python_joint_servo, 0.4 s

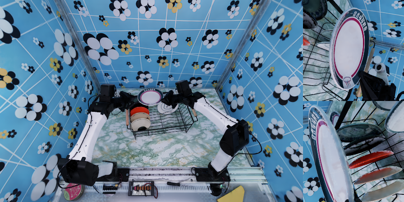R joints 29 99 90 -32 -24 74, 392 -10 248, 40 69 -60, -37 -47 -80, 4. L joints -7 73 77 -40 32 -69, 346 171 313, 60 -61 -52, 37 -36 86, 36. Camera -134 56 882, 64 1 -77, 0 -100 -1
right.servo_j([0.508, 1.728, 1.570, -0.562, -0.419, 1.299])
right.gripper.move(0.004)
left.servo_j([-0.121, 1.277, 1.337, -0.692, 0.555, -1.205])
left.gripper.move(0.036)

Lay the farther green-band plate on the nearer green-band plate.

right.servo_j([0.509, 1.707, 1.592, -0.483, -0.426, 1.294])
right.gripper.move(0.000)
left.servo_j([-0.127, 1.265, 1.348, -0.709, 0.549, -1.214])
